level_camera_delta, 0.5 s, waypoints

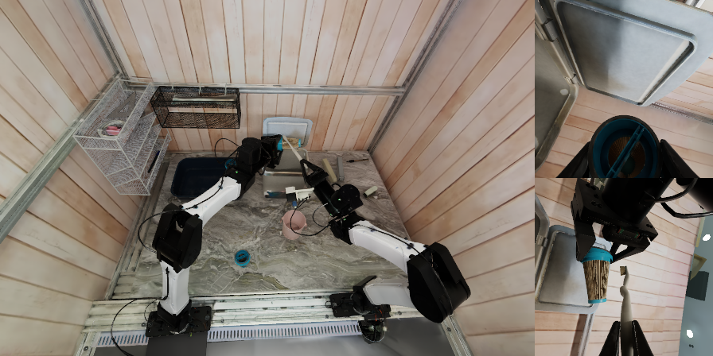R 139 539 488, -52 -23 82, -19 -91 -38, 9. L 61 562 606, 60 11 79, -17 -95 25, 56. Camera 865, 2 79 62, 100 -3 0

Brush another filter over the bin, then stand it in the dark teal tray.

R500494501502501501491 L497488495503499500459
